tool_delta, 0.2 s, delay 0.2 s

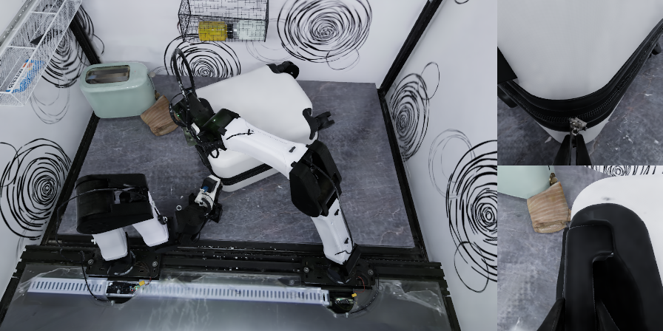R -139 704 548, -27 72 64, 92 -1 40, 29. L -79 813 397, 44 25 87, 89 3 -46, 6. Camera 894, 1 86 51, 100 -2 0

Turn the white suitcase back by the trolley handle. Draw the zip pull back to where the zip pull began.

R500500500500500500496 L502497497480502501495
